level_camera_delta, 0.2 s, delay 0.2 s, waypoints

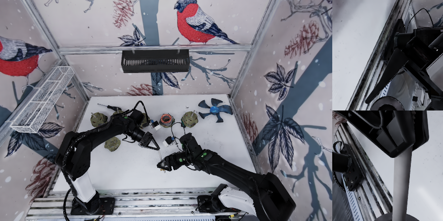R -25 740 276, -85 52 -2, 43 73 53, 64. L -54 711 346, 81 43 -39, 31 -89 -34, 7. Camera 880, -1 77 64, 100 1 0

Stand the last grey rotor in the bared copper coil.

R522496497498500498501 L492501501499500499493
